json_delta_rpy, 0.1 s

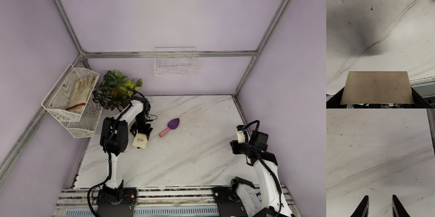R 237 -349 129, 64 2 -77, 4 -100 1, 32. L 303 191 99, -35 3 -94, -29 -95 8, 78. Camera -117 63 888, 63 -1 -77, -2 -100 0

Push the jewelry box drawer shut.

{"right": {"position": {"x": -0.4, "y": 2.2, "z": -1.2}, "rotation": {"roll": 0.0, "pitch": -0.1, "yaw": 0.2}}, "left": {"position": {"x": 1.3, "y": 4.9, "z": 2.9}, "rotation": {"roll": 0.2, "pitch": -0.6, "yaw": -2.9}, "grip": 0.79}}
